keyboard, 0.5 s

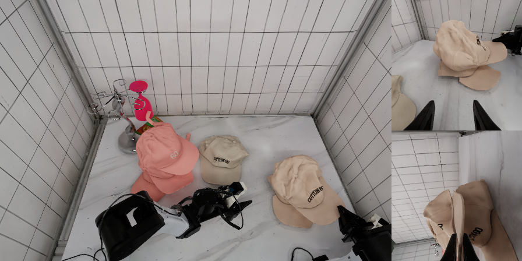R 511 809 303, -19 16 97, 0 99 -16, 7. L 169 770 338, 89 21 40, 41 1 -91, 45. Camera 903, 0 77 64, 100 0 0

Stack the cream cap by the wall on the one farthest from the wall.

R> x7 L> a1 f1
